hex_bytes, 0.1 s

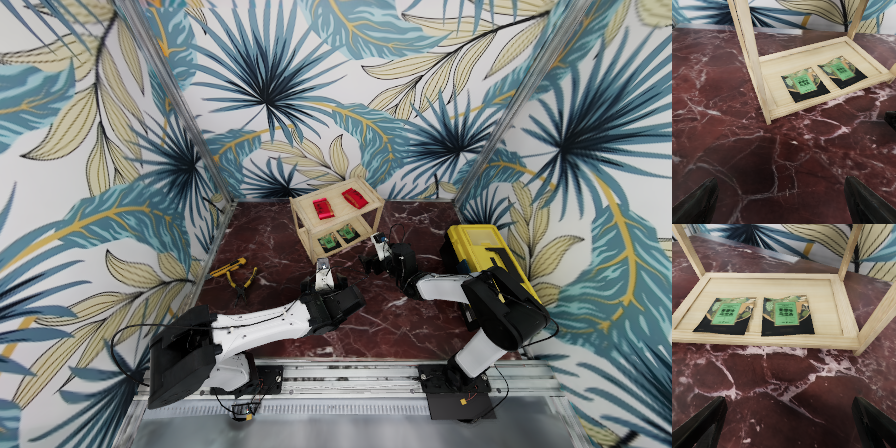R 147 721 433, -47 48 74, 85 1 53, 93. L -30 662 298, -12 53 84, 99 1 14, 93. Camera 797, 1 78 62, 100 -2 0

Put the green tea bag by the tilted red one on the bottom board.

8047FE805800800800000800800800800800800009
